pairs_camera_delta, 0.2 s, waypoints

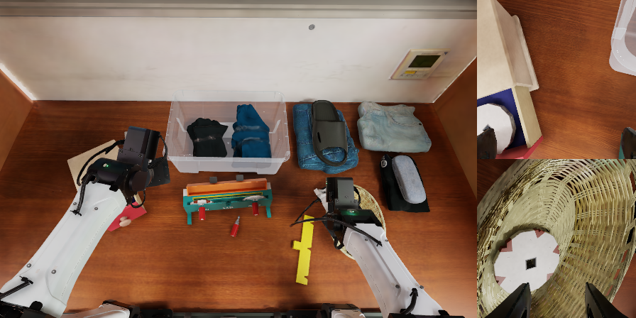R 315 166 747, 48 16 86, 74 -60 -31, 34. L -251 35 696, -25 0 97, 96 -14 25, 81. Camera 820, 1 -47 -88

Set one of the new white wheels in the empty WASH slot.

R: position x=+5 y=-7 z=-6 rotation rx=+0.6 ry=+1.6 rz=+0.8 grip=+1 | L: position x=-67 y=+20 z=+1 rotation rx=-8.7 ry=+2.4 rz=-12.3 grip=+1
